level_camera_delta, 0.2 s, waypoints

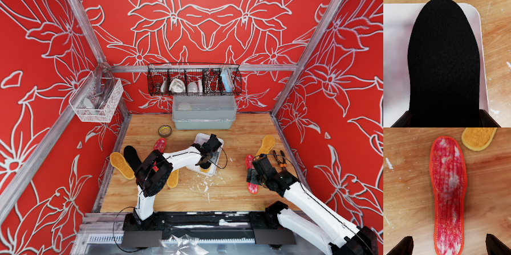R 342 795 330, 10 87 49, 98 -1 -18, 78. L 100 808 469, 23 84 50, 92 -1 -39, 67. Camera 886, 0 77 64, 100 0 0

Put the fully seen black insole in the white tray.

R500500500500500500501 L502538501500499500488
